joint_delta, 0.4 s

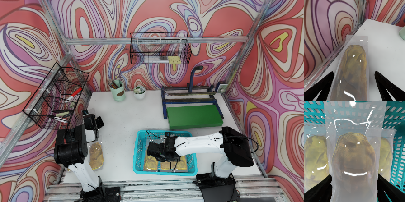R joints 70 93 58 -54 19 77, 146 -70 64, 31 -10 -95, -16 -99 6, 77. L joints 7 106 43 29 -13 -8, 441 400 49, 76 33 -57, 39 -92 0, 92. Camera -142 52 880, 65 -8 -75, -13 -99 -1

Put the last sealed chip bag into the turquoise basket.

R507524466594525514459
